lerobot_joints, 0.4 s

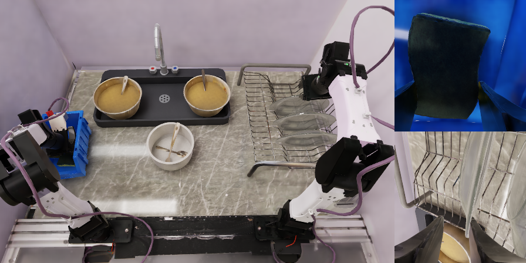R joints -12 99 97 -59 10 77, 416 -393 236, 47 -29 -84, -88 -5 -48, 32. L joints 35 99 57 -29 10 23, 286 483 30, 37 5 -93, 17 -99 2, 67. Camera -121 9 860, 51 -3 -86, -2 -100 2
{"right_j1.pos": -11.8, "right_j2.pos": 98.7, "right_j3.pos": 97.4, "right_j4.pos": -58.8, "right_j5.pos": 10.5, "right_j6.pos": 76.6, "right_grip.pos": 38, "left_j1.pos": 34.6, "left_j2.pos": 98.9, "left_j3.pos": 56.8, "left_j4.pos": -29.0, "left_j5.pos": 9.9, "left_j6.pos": 23.2, "left_grip.pos": 80}

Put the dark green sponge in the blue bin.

{"right_j1.pos": -9.0, "right_j2.pos": 96.5, "right_j3.pos": 105.5, "right_j4.pos": -73.2, "right_j5.pos": 12.2, "right_j6.pos": 78.9, "right_grip.pos": 39, "left_j1.pos": 34.4, "left_j2.pos": 93.6, "left_j3.pos": 68.0, "left_j4.pos": -45.6, "left_j5.pos": 9.8, "left_j6.pos": 22.9, "left_grip.pos": 80}
